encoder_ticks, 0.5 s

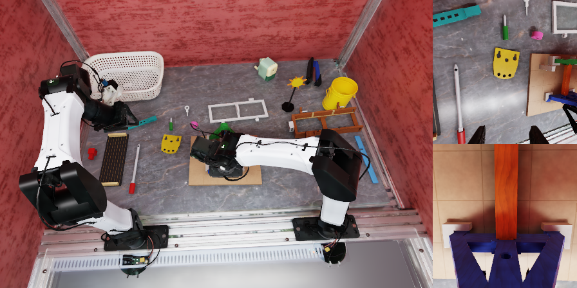R joints 64 106 77 -54 13 66, 196 8 61, 26 -1 -97, -5 -100 -1, 32. L joints 14 88 86 -79 26 9, 304 298 208, 25 -39 -88, -2 -92 40, 39. Camera -133 34 831, 49 0 -87, -5 -100 -2
2775,3257,2927,1438,2193,2800,32,2204,3044,3028,1154,2349,2154,39

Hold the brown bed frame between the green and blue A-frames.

2785,3228,2990,1342,2189,2811,33,2163,3200,2905,1133,2066,2132,39
